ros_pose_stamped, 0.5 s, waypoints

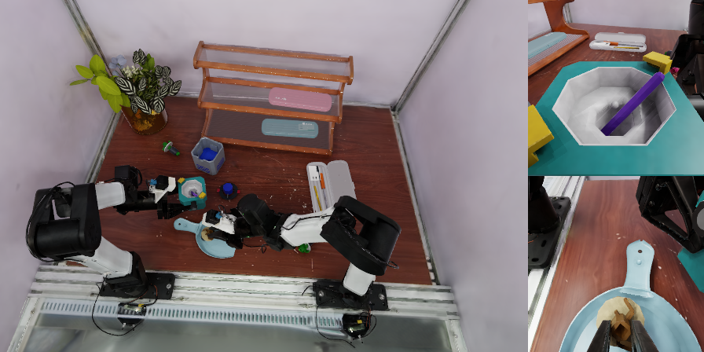R 147 102 70, 2 87 -49, 100 -2 0, 16. L 243 188 91, 24 -94 -25, -97 -25 0, 58. Camera -135 -40 883, 51 0 -86, 4 -100 2
right_pose: {position: {x: 0.1475, y: 0.1024, z: 0.0699}, orientation: {x: -0.618, y: -0.604, z: -0.358, w: 0.353}}
right_gripper: {position: 0.0155}
left_pose: {position: {x: 0.2432, y: 0.1877, z: 0.0913}, orientation: {x: 0.624, y: -0.486, z: 0.484, w: 0.376}}
left_gripper: {position: 0.0580}

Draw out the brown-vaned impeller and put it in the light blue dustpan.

right_pose: {position: {x: 0.1447, y: 0.1042, z: 0.0733}, orientation: {x: -0.612, y: -0.600, z: -0.369, w: 0.359}}
right_gripper: {position: 0.0329}
left_pose: {position: {x: 0.2434, y: 0.1878, z: 0.0912}, orientation: {x: 0.623, y: -0.487, z: 0.484, w: 0.375}}
left_gripper: {position: 0.0171}
